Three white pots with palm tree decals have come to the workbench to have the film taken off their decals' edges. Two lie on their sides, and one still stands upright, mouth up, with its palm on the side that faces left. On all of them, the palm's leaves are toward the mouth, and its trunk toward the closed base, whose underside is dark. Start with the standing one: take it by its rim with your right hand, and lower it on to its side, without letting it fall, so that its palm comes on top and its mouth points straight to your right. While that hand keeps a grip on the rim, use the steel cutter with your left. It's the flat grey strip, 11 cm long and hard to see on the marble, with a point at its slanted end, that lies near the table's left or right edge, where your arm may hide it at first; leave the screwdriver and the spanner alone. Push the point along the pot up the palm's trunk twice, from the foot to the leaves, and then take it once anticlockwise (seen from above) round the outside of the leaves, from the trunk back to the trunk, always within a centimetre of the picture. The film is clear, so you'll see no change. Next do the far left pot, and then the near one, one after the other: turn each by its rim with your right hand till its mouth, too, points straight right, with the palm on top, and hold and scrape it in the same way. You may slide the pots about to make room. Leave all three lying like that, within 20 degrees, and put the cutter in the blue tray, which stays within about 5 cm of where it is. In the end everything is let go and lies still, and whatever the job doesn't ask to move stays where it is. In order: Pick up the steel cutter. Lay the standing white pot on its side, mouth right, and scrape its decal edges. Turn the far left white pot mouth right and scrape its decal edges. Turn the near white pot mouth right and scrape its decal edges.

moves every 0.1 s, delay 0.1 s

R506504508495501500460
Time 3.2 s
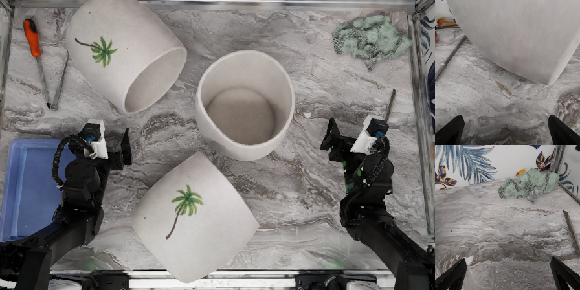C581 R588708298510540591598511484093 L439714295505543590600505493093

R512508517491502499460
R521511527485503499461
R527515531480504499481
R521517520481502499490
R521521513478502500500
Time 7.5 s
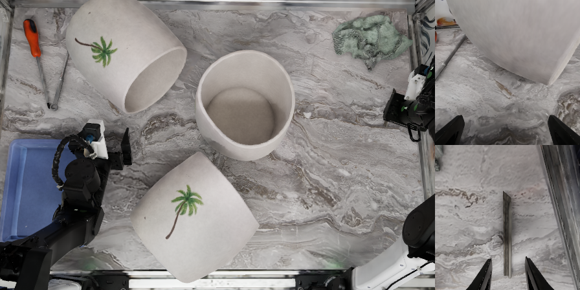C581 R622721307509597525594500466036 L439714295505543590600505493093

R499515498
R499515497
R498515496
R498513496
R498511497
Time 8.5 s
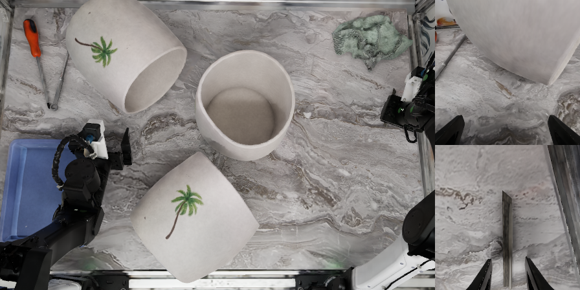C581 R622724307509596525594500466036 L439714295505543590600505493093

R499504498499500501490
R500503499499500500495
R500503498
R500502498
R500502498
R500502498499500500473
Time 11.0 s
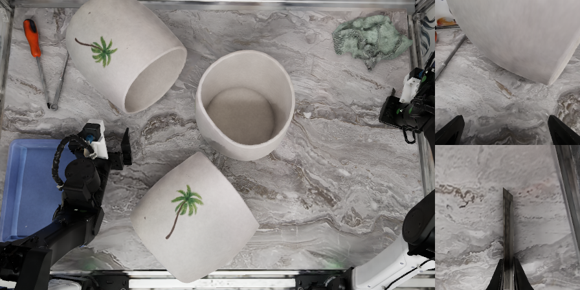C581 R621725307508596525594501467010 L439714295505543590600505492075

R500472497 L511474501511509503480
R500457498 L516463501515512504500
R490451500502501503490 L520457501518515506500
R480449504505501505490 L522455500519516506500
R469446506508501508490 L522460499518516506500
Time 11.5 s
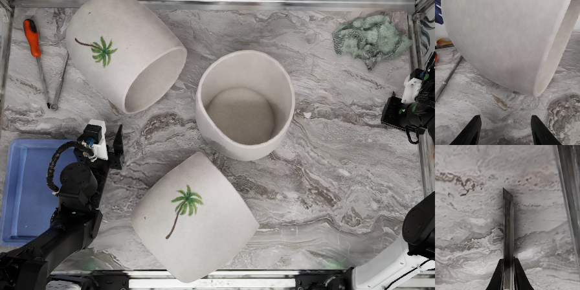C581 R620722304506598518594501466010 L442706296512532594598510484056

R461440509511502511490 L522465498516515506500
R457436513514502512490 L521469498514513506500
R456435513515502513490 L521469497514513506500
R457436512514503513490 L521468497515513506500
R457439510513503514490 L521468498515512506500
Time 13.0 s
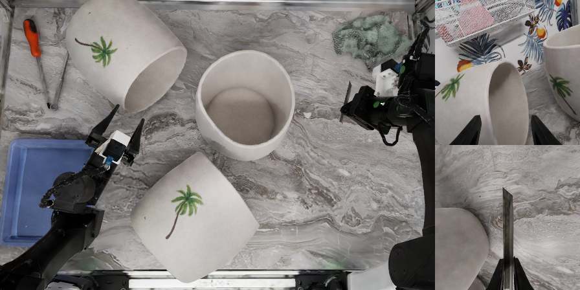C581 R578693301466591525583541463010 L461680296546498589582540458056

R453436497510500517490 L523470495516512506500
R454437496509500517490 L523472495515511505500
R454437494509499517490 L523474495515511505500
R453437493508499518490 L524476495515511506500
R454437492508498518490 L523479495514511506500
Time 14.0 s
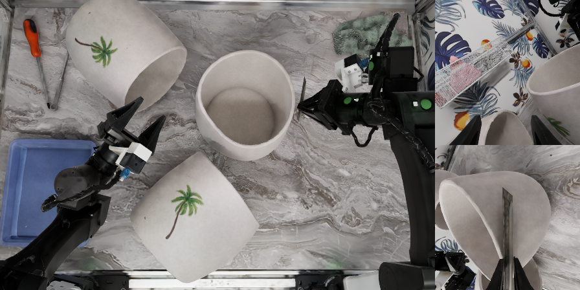C581 R546673296438575521566566464010 L477662294568479570564564457056

R455436483506495519490 L523486493513511505500
R452436481505493520490 L523487493513510505500
R452438478504493520490 L523486493514510505500
R455438479504493519490 L522485492514510505500
R456439478504492519490 L522486492514510505500
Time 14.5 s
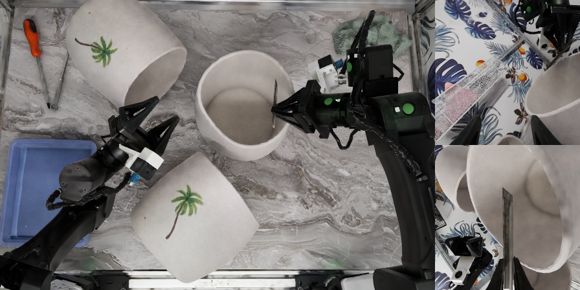C581 R530664292425565514558574464010 L485657292577473557555574460056

R455439478504491519490 L522487492513510505500
R456441478503491519490 L522489492513510505500
R456444477502490519490 L521491491513510505500
R456447477501489519490 L521492491513510506500
R457451478500489518490 L521493491512509505500
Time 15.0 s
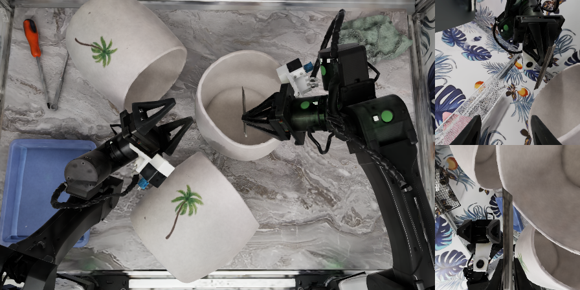C581 R515654284416553503549580466010 L492652289585470543546582467056

R469458484501492515490 L515495493509507504500
R482464489503495512490 L518496499505504503500
R492467494505497509490 L521496505502502502500
R494469495506498508490 L523496508
R495470495506498508490 L520500511
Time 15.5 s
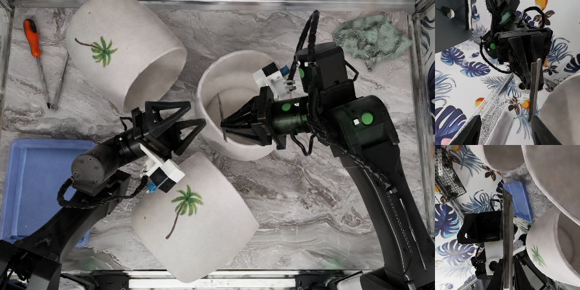C581 R508651282412548496546581465010 L498648287588468534542586472056

R496470495506498508490 L515504513496499501500
R497472495507498507490 L513504513496498501500
R498477495506498505490 L512504512496498501500
R500483495504499503490 L511503511497498501500
R501489495503499502490 L508504510497498501500
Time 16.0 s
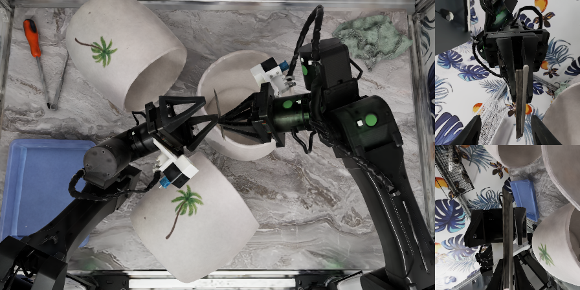C581 R507646282410543497542585468010 L504646289589468533542586472056

R501494496 L508505510497498501490
R500499498 L509504509497498501490
R500503500 L509504509497499501494
R500504501 L506504508497499501500
R500504501 L504505508497498501500
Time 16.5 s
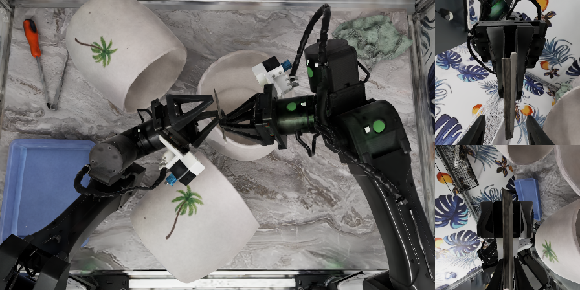C581 R507642280409541497540587470010 L506646290589468533542586472046

R500504501 L503506507497498501500
R500504501 L503505506497498500500
R500504501 L503505506
R500504501 L502504505
R500504501 L501503504
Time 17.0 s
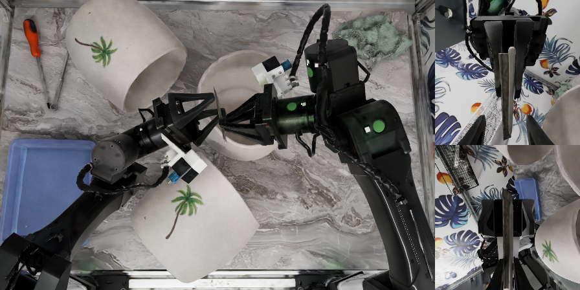C581 R507642280409541497540587470010 L507647291588469535542586471046

R500504501
R500504501
R500504501
R500504501
R500504501
R500504501
R500503501 L501499500500501500492
R500503501 L503499500500501500492
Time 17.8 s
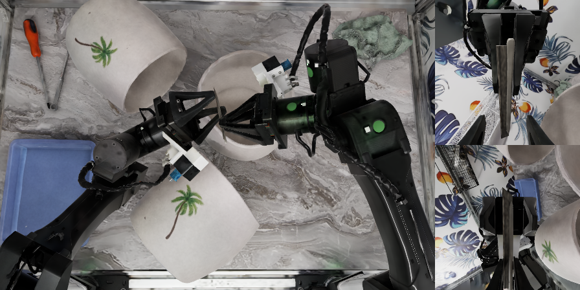C581 R507643280409541497540587471010 L507647292588469536542586471044

R500503501 L503499500500501500460
R500503501 L502500499500501500462
R500503501 L501501499500500501484
R500503500 L500499499500500500490
R500502500 L500499499500500500490
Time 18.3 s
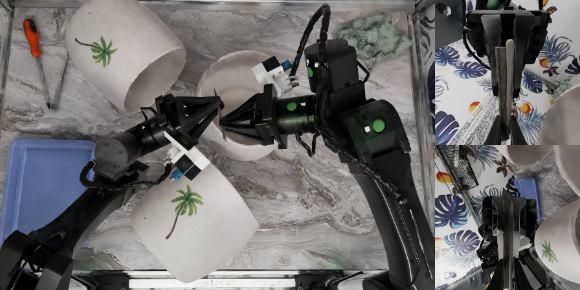C581 R507643280409541497540587471010 L508647292588469536542586471010

R500502500 L500499499500500500490
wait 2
R499501500499500499525
R499501500500500499525
R499501500500500499520
R500497500 L499498500
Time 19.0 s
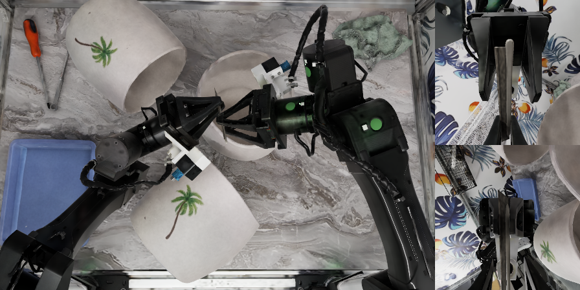C581 R507644281409542497541586469034 L508648292588470536541586471011

R500495500 L499498500
R500495500 L499498500
R507492500502500501506 L499498500
R514489500502500501506 L499498500
R526483501 L499498500
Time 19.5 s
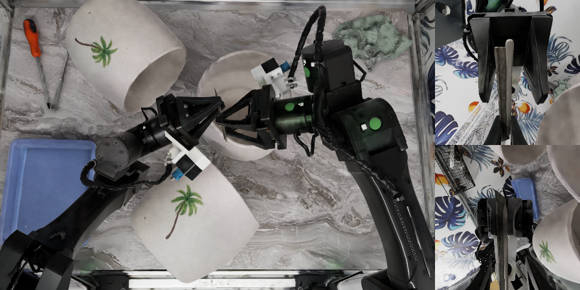C581 R507644280410543496542585469038 L508648292588470536541586470011

R536479501 L499498500
R526489501502500499510 L486503502496498500490
R511501498502499496510 L474509504492496500490
R497511499503498493506 L463514504486494500490
R493514504506499490500 L456518506483492499490
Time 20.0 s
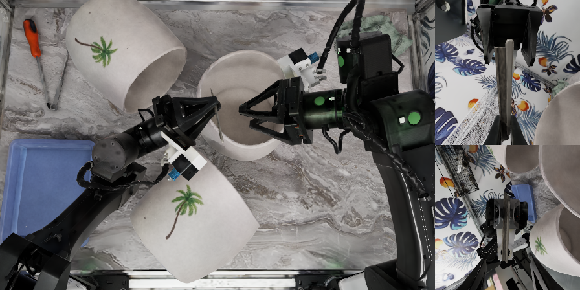C581 R516640282411545501543586473049 L505648293588471539542585467011

R494514508507500491500 L462517505483494499490
R494515511509501489500 L463518503481493497490
R493516514512502487500 L461520503478492496490
R491518517514503486500 L461519502476491495490
R490518519515503485500 L463516503475490493490
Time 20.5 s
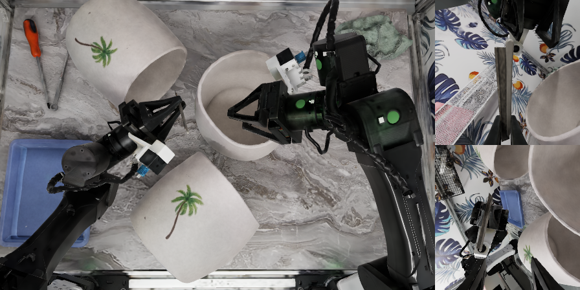C581 R512647284419558504557580481049 L487653294581480555550573454011

R491519522515504485500 L469513503475489492490
R492521523515504484500 L473513504474489491490
R492520524515504484500 L477510505473489490490
R492518524516504485500 L480509506473488489490
R491515523517504485500 L485506506473488489490
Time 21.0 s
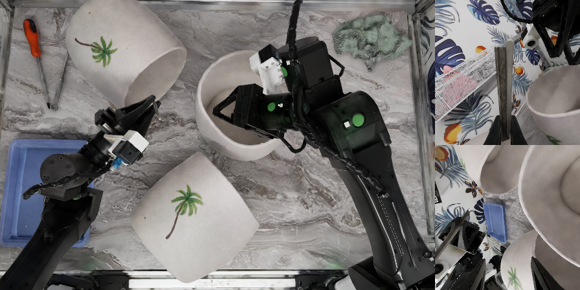C581 R508655288431571514570571491049 L478652295572487568563555445011

R491513523517505485500 L488502506473487488490
R491514523516505485500 L493494505474487488490
R492515523516505485500 L497487502476488488490
R493514523516505485500 L499484498476488488490
R494512523517505485500 L499485496476487488490
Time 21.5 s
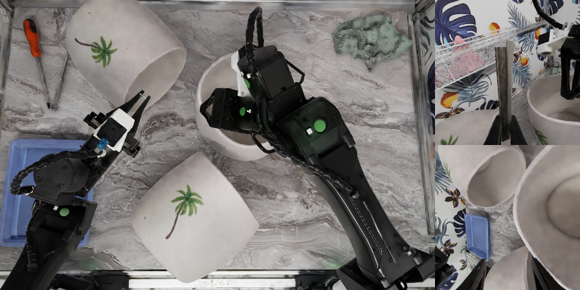C581 R503662293447580528584555501049 L475646295558500582579524444011

R494511522517505485500 L499487493475486488490
R494511521517506484500 L498489490474486488490
R495511521516506484500 L494493488474485489490
R497510520516506485500 L491496487476485490490
R500505518513505489500 L491503490481488493490
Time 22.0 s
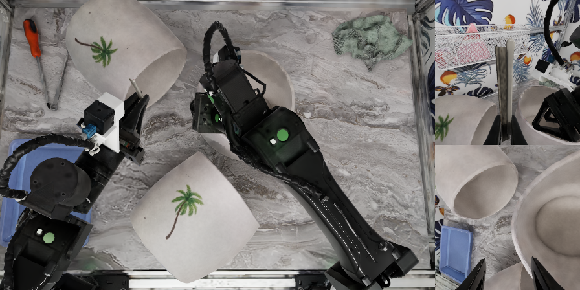C581 R498667296464583542593537508049 L476636291546515588589496454011

R501502517513505490500 L490507491482489494490
R501503516512505491500 L491508492483490495490
R500505514511504491500 L492503491485491495490
R500505512508504493500 L495501494490494496490
R501506511507504493500 L494504495491494496490
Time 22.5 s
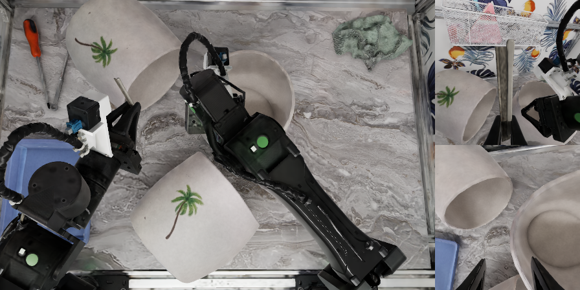C581 R498668299472581552596527510049 L473636288537528589593483467011

R501505511508504493500 L494507496490494497490
R500504510509504492500 L494504495490494496490
R499503510509503492500 L495502496491493495490
R500504509507503494500 L498504498493495497490
R502504509505503496500 L500506500495498499490
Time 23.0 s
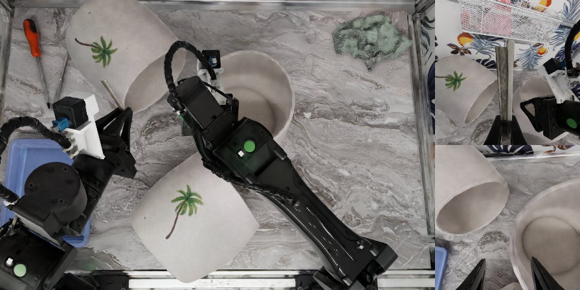C581 R497669300480579558598518510049 L469637285530536588594475478011

R503502508503503498500 L502505502
R502502507503503499500 L503503503
R502502507502503499500 L503500503
R501502506502503499500 L503499504
R501502504 L503498503
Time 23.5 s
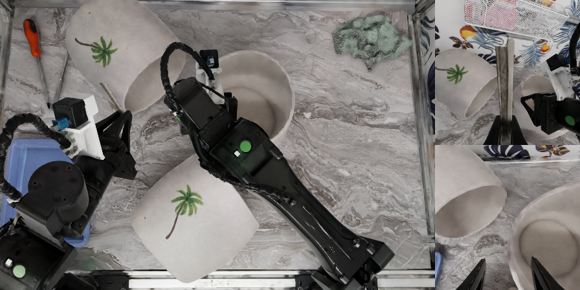C581 R497669301483578560598515509049 L469639285529539587594473481011

R501500502 L502498502
R500497501 L502498501
R500497500 L502498500
R500498499 L501497500
R500498499 L501498501
R500498499 L501498501
R500498499 L501498500
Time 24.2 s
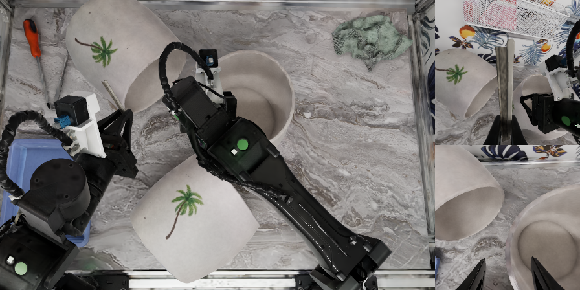C581 R497670302484578561599513508049 L469639285529540587594473481011

R500498499
R500498499
R500498499
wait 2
R499502501
R497505502
R496514505
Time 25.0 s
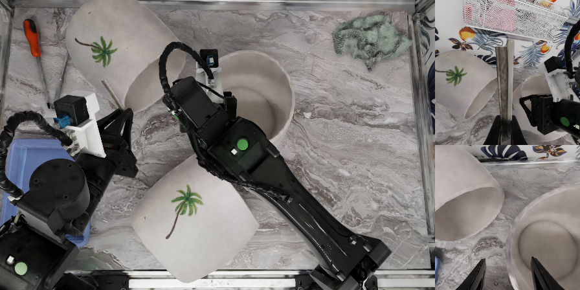C581 R497670302484577561599514508049 L469638285529539587594474480011

R497521507
R497522506
R497519507
R497516508
R498518508500501500500
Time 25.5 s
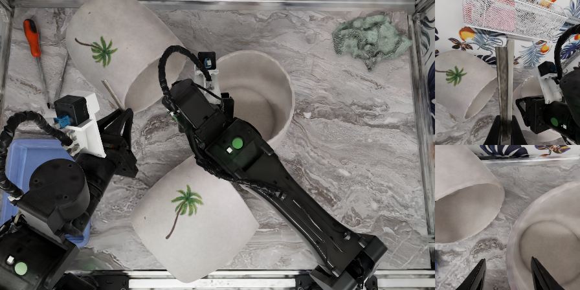C581 R496675303484577562599514508049 L469638285529539587594473480011

R498518507
R498517507
R499519507
R500521507
R501521507
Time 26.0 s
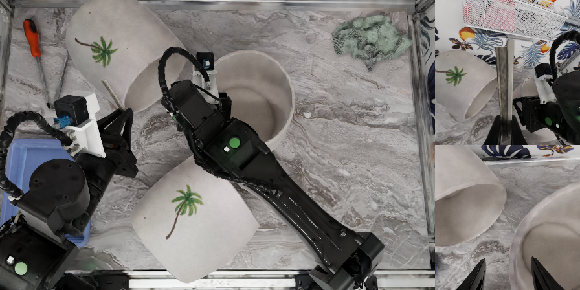C581 R495678304483576562598515508049 L469638285529539587594473480011

R501518506
R501515505
R502513504
R502513504
R502514503
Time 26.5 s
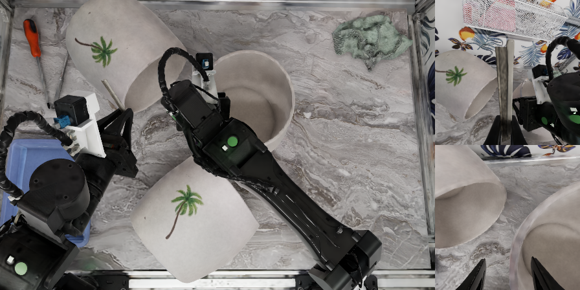C581 R495679305483576563598516508049 L469638285529539587594473480011

R502514503498500498473
R502512503498500498473
R501508502499500499485
R501503501
R500499499
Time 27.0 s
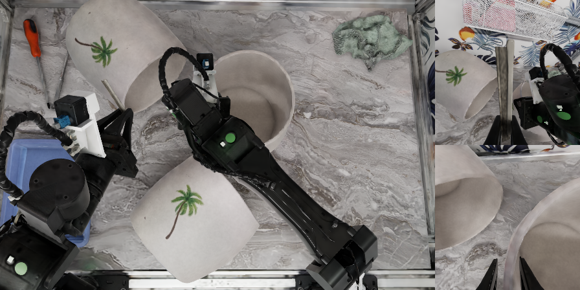C581 R495683306485577561599514507023 L469638285529539587594473480011

R499497499
R499497499500500501477
R499497499500500501477
R499497498500501501488
R499497497500499500489
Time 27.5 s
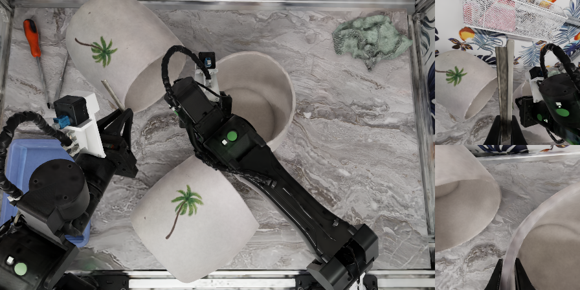C581 R496683307485577562599514506012 L469638285529539587594473480011

R499497498500500500489
R499498498
R499498498
R499497498
R499498498
R499498498
R499498498
R499498498
R499498498
R499498498
R499498498
R499498498
R500498499
R500498500
R501498500
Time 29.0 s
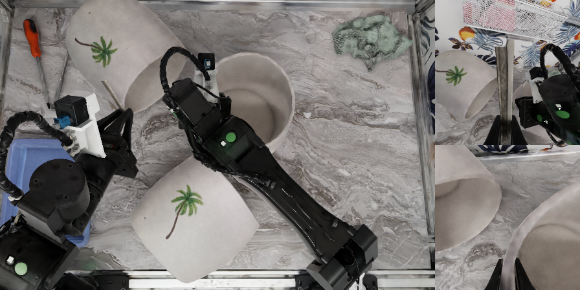C581 R496683306485577562599514505012 L469638285529539587594474480011

R501498501
R507486500 L502501502500499499490
R513475499 L503501503499499499490
R518461499500499502490 L506503506498499498490
R522448501501499504490 L508504509497498497490
R523437505504500511490 L510505511496498497490
R524427510508501516490 L510502512497497496490
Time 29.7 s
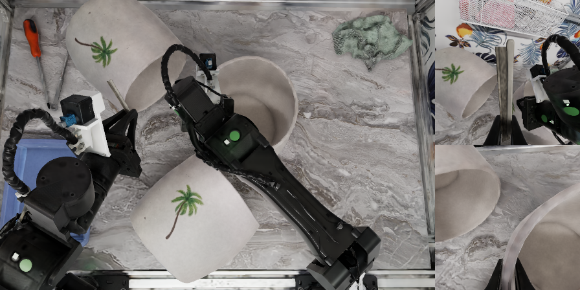C581 R498681303484583554599515507012 L472642286530542586594472480011

R520432512511501515490 L506496509499497496490
R522427511512501521490 L505494509500497496490
R517431510514501518490 L502492508500497497490
R519426510515501524490 L504494510500496496490
R514431511516502521490 L503494508500497497490
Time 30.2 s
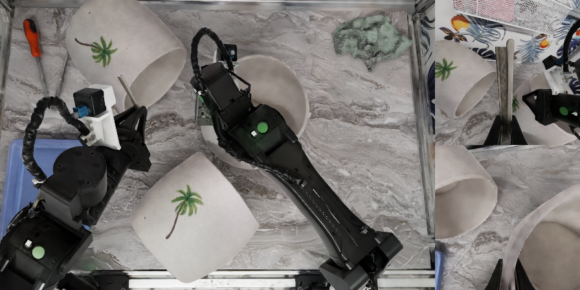C581 R503676304476583550597525505012 L474643288531543585593470481011

R515427513517502526490 L505496509499496497490
R515424515517502531490 L506496510499496497490
R510427515518501529490 L505496509500496497490
R509427516518501533490 L505498509499496497490
R507428516518500536490 L505498510499496497490
